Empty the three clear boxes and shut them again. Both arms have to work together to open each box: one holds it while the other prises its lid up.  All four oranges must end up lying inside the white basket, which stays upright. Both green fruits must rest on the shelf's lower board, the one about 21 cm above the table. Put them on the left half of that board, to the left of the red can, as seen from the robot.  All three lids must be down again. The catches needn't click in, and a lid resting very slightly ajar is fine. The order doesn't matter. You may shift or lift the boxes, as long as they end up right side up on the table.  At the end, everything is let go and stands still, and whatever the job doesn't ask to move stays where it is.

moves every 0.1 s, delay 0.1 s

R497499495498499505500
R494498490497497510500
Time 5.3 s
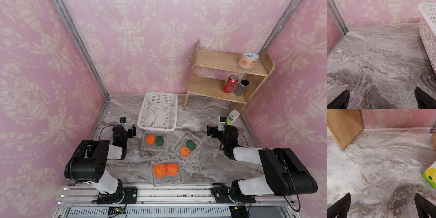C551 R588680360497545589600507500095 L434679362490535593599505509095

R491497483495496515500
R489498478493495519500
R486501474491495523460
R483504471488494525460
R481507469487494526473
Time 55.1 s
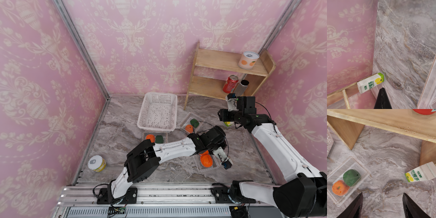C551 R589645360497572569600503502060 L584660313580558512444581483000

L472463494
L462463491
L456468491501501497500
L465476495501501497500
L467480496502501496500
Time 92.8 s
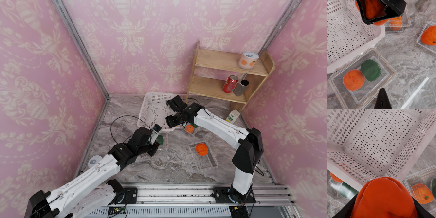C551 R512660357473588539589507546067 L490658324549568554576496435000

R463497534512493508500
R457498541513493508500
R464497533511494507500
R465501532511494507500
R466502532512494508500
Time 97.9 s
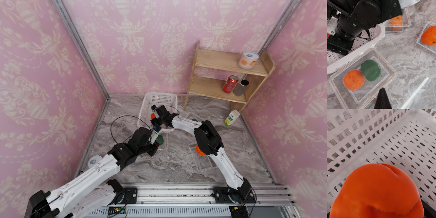C551 R485697384457576550579504561084 L490658324549568554576496435000

R504445498504501502500
R504430497505501503500
R505416497507499504500
R501424501508499505500
R502423500509498505500
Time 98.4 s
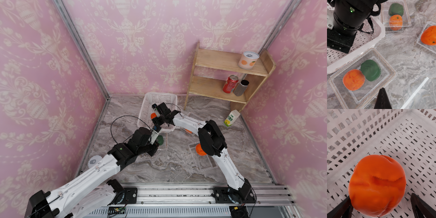C551 R489687380461579547578502562084 L490658324549568554576496435000

R511425491509493500500
R524423480509487494500
R519432484509489496508
R521442482508488496508
R525457482506488495500
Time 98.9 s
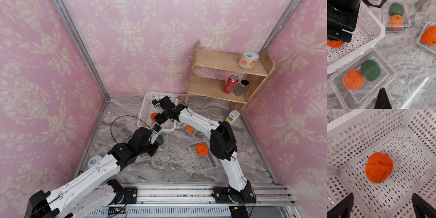C551 R494670375462580546571494570089 L490658324549568554576496435000

R530469478504488492500
R533468477503487493500
R532464477504486494500
R532464476504486495500
R532468475503486495500
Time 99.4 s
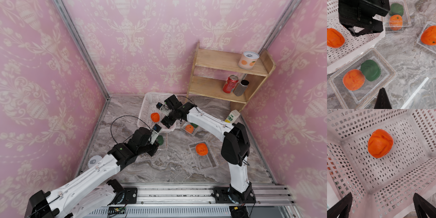C551 R508666364469587538557485581091 L490658324549568554576496435000

R533473473502485495500
R533476473502485494500
R534479472501485494500
R533480472501485495500
R534482472500485495500
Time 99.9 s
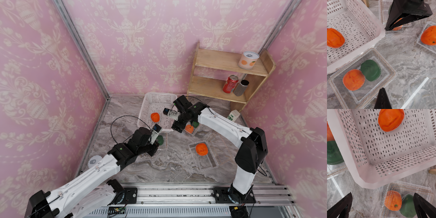C551 R522663352475592529539482590091 L490658324549568554576496435000

R522483481501489498500
R522485481501489498500
R524488478501488498500
R532490472499487496500
R523486480501490499500
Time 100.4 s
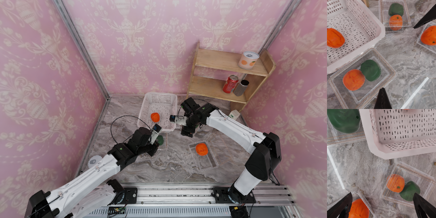C551 R535664343482596521524484596091 L490658324549568554576496435000

R522487481501489499500
R523492478500488498500
R530496473498487496500
R532499472497486495500
R532502472496485494500
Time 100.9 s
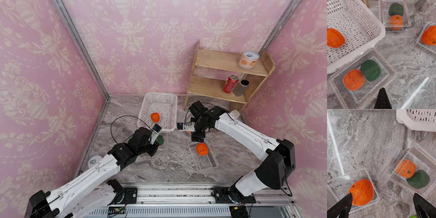C551 R546665334488598513509488599091 L490658324549568554576496435000

R529504474496485495500
R526508477496486495500
R522510481497487495500
R518509485498489496500
R515507489499491497500
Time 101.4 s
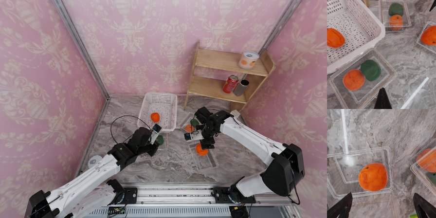C551 R556671324497600501491498600091 L490658324549568554576496435000

R511502494501494499500
R508501497502495499500
R506501498502496500500
R506502498502497500500
R505502499502497500500
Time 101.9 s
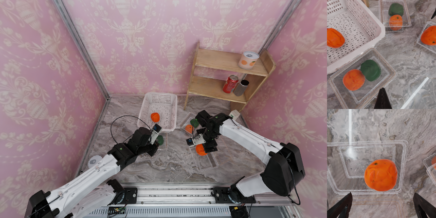C551 R559675321501600497484503599091 L490658324549568554576496435000

R504502501502498500500
R503503502502498500500
R503504502502498500500
R503504502
R502502503
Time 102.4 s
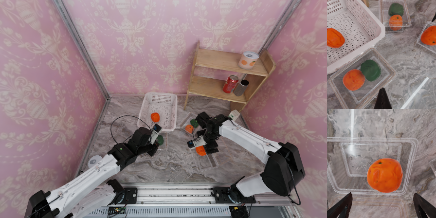C551 R561677320504600496480505598091 L490658324549568554576496435000

R501500504503500502500
R501499504503501502500
R501499503503501502500
R500498503503501502500
R500498503
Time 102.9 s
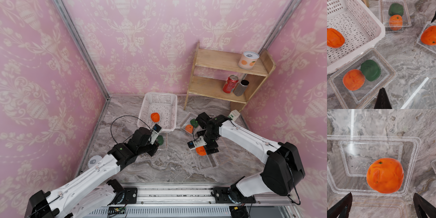C551 R561678320504600496480505598091 L490658324549568554576496435000

R499496503
R499496501
R499497500
hold
hold
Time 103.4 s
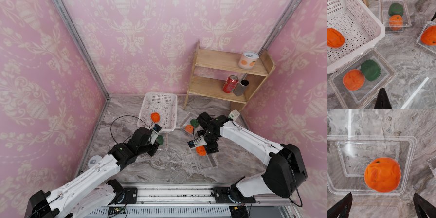C551 R561677321502600499480502598091 L490658324549568554576496435000

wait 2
R500510499
R500520498499501500500
R500524497
R499523498
R498519499
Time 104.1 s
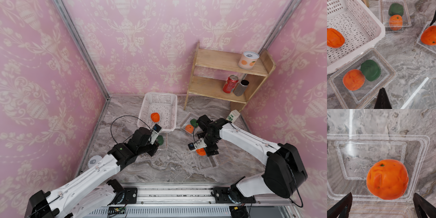C551 R562682319503600497480503598091 L490658324549568554576496435000

R498516497
R498514497
R498514497
R498515496
R497514498
